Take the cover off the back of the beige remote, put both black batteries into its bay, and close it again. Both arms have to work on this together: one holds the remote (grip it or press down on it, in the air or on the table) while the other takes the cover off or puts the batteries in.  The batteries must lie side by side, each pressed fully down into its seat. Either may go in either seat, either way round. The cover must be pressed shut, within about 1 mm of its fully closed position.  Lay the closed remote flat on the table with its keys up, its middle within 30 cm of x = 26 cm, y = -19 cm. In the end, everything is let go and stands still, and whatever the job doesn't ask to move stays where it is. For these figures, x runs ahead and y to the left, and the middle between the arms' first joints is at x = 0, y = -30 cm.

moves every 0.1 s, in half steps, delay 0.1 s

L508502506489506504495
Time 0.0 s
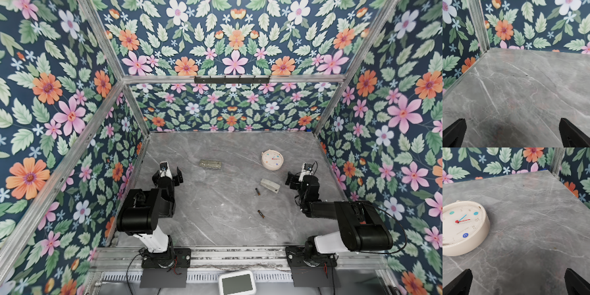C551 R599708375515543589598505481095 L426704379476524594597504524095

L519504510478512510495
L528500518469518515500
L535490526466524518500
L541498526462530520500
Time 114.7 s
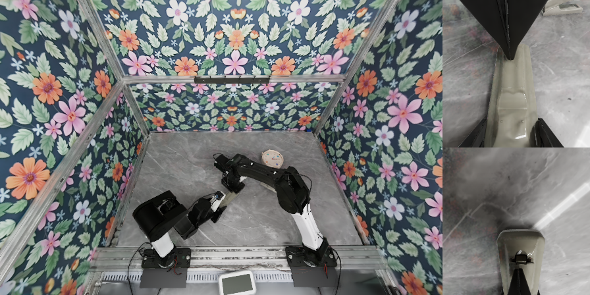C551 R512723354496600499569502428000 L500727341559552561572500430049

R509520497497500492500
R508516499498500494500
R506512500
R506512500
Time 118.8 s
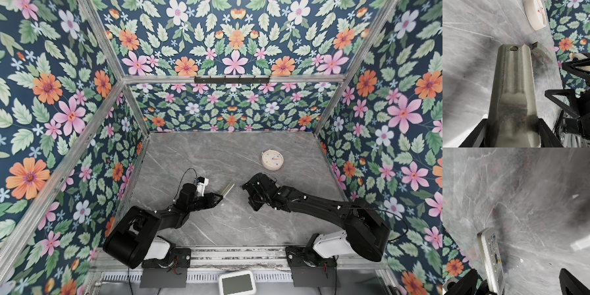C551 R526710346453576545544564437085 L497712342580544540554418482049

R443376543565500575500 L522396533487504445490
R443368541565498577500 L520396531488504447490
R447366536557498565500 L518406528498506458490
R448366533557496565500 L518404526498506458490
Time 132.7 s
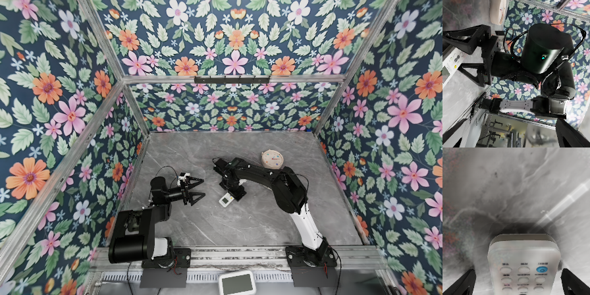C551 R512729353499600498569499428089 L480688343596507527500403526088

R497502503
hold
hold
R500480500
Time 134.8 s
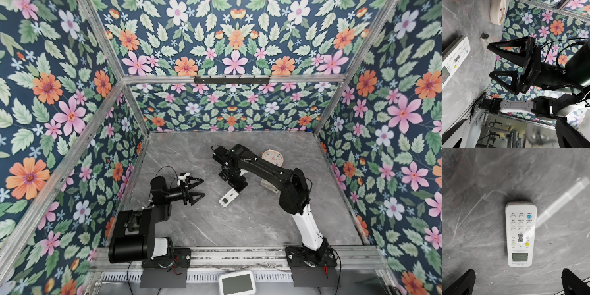C551 R511706353498600498569500428089 L480688343596507527500404526088

R500508500
R500508500
R500508500
R500508500
R500508500
R500508500
R500508500
R500506500
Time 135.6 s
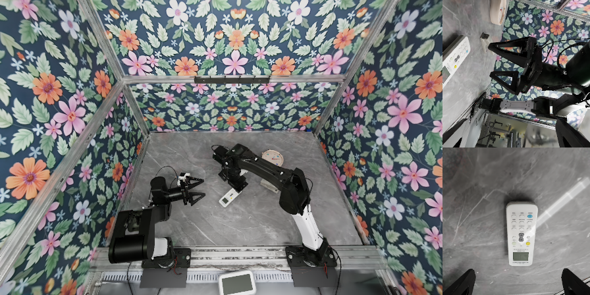C551 R511706353497600499569501428089 L480688343596507527500404526088

R500506500
R502506499
R500504500
hold
hold
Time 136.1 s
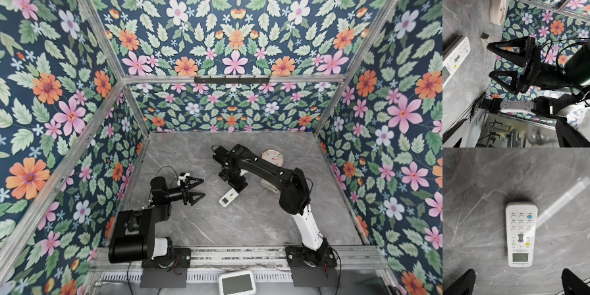C551 R511706353498600499569501428089 L480688343596507527500404526088

hold
hold
hold
hold
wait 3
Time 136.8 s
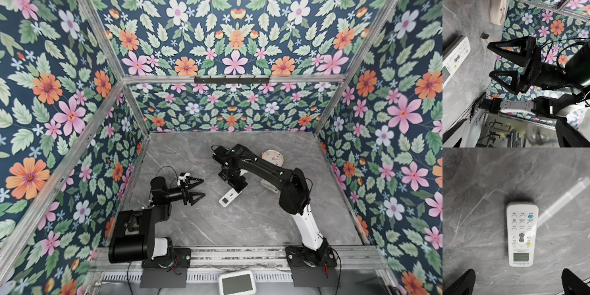C551 R511706353497600499569501428089 L480688343596507527500404526088

done
